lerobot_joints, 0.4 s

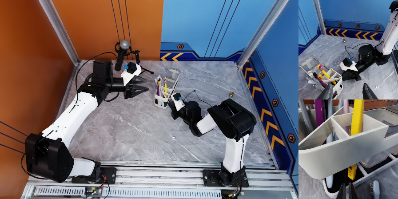R joints 28 117 34 63 -10 -3, 384 -65 40, 73 59 -35, 63 -78 -1, 4. L joints -14 81 67 -17 60 27, 320 74 300, 21 -94 -27, -98 -22 0, 41. Camera -98 44 849, 53 1 -85, 2 -100 0
{"right_j1.pos": 28.3, "right_j2.pos": 116.8, "right_j3.pos": 33.6, "right_j4.pos": 62.7, "right_j5.pos": -10.4, "right_j6.pos": -3.1, "right_grip.pos": 4, "left_j1.pos": -14.3, "left_j2.pos": 80.8, "left_j3.pos": 66.5, "left_j4.pos": -16.9, "left_j5.pos": 59.9, "left_j6.pos": 26.9, "left_grip.pos": 45}

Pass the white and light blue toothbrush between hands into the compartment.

{"right_j1.pos": 26.3, "right_j2.pos": 92.6, "right_j3.pos": 28.6, "right_j4.pos": 32.1, "right_j5.pos": -10.4, "right_j6.pos": -3.5, "right_grip.pos": 4, "left_j1.pos": -27.9, "left_j2.pos": 94.7, "left_j3.pos": 83.6, "left_j4.pos": -29.4, "left_j5.pos": 72.1, "left_j6.pos": 38.4, "left_grip.pos": 46}
